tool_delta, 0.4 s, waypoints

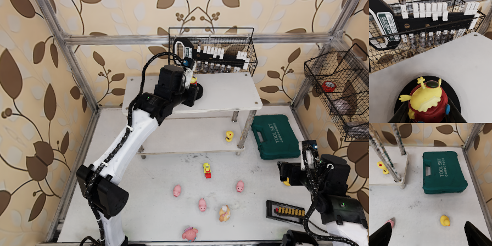R 371 661 361, 0 57 82, 100 0 0, 93. L 14 503 586, 42 43 80, 88 3 -47, 40. Camera 882, -1 77 64, 100 2 0

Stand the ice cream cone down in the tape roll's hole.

R500500500500500500500 L500500493500501500495
